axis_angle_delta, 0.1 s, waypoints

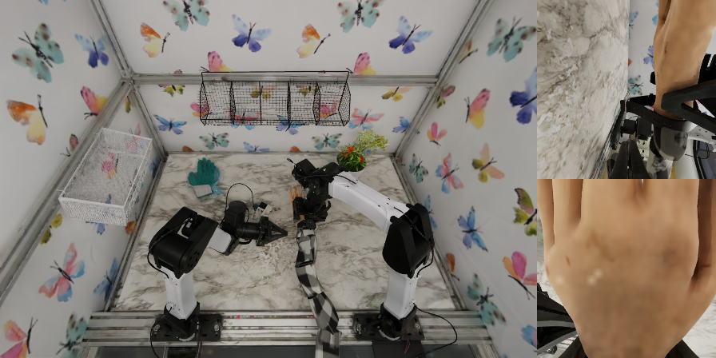R 302 -62 133, 0 17 -99, 1 -99 -17, 59. L 266 11 101, 0 -98 -19, 3 -19 98, 0. Camera -122 70 881, 63 -1 -78, -1 -100 1

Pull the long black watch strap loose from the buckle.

right position: 0.0 0.0 0.0; rotation: -0.16 -0.95 0.26 0.5; gripper: 2.1
left position: 0.1 -4.2 0.3; rotation: 0.95 -0.24 0.20 1.8
